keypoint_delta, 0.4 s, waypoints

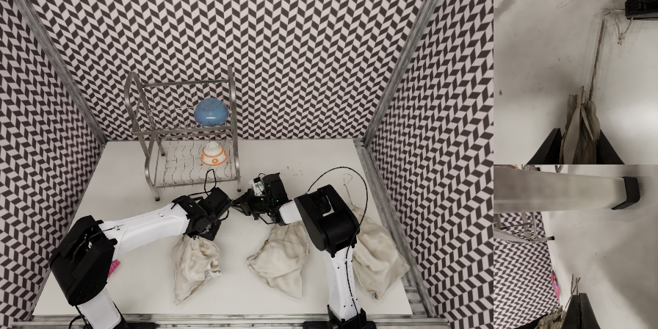R -55 851 511, -88 40 24, 38 92 -13, 2. L -145 816 413, -11 90 42, 91 26 -32, 29. Camera 889, 0 78 63, 100 1 0

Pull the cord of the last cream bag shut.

R499497502500498499496490501 L502504494500502490515509489
